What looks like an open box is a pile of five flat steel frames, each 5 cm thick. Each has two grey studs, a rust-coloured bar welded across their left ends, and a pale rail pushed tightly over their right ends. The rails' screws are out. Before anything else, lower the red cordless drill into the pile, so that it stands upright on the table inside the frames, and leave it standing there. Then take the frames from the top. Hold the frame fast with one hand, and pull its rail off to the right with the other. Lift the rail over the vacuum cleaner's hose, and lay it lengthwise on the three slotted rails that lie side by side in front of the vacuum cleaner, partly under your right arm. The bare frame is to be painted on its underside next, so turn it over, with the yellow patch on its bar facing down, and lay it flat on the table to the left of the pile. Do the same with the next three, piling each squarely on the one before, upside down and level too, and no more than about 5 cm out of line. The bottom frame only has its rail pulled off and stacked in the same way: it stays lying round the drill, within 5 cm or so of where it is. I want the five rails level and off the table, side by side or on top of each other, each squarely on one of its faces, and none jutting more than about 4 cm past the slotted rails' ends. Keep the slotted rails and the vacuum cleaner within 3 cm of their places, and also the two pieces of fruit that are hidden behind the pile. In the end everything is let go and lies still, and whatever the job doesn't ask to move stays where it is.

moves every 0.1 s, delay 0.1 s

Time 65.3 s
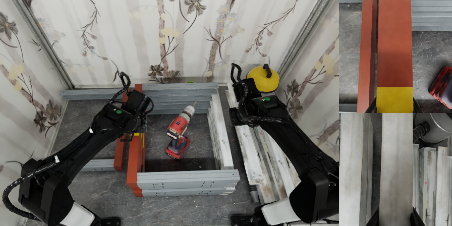C555 R570667364515588544598481504034 L466673362496586551600502503032

R500481501505501501490 L501500498
R501482501505501501490 L501500498
R501486500504501501490 L501500498
R501493499 L501500498
L501500498
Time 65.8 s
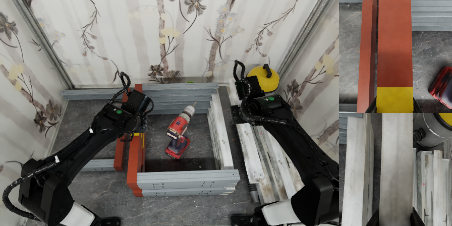C555 R570663364514586548598482503034 L467673362496586551600502503032

R501502501
R500502501
R500502501
R500502501
R500502501
R500502501
R500502501
R500502501
R500502501
R500502501
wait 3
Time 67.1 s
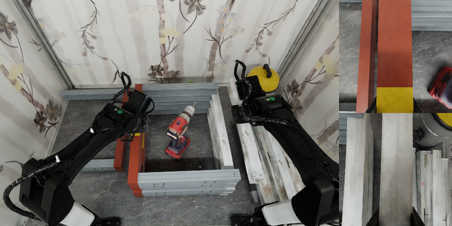C555 R570662364515586548598482502034 L467673361496586551600502504032

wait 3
R502499500 L501497502502500499490
R504499500 L503494506504500498490
R513506498501498501490 L504492507505500498490
R521514496501497502490 L505491509506500497490
R530530492501495504490 L504491509506500497490
R532539488502493505490 L504491509506500497490
